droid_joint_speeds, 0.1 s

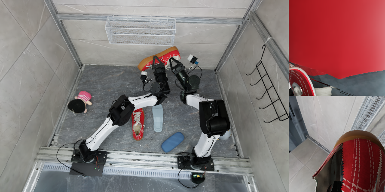R joints 12 103 57 74 -25 75, 472 -136 355, 70 57 43, 59 -12 -80, 0. L joints -50 147 117 78 -60 -63, 488 -57 321, 88 30 37, -43 17 89, 86. Camera -174 -27 938, 56 3 -83, 6 -100 0

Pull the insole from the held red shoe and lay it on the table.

[0.02, -0.09, 0.05, -0.34, 0.07, -0.04, 1.00, 0.03, -0.03, -0.05, -0.03, 0.02, -0.06, 0.52]
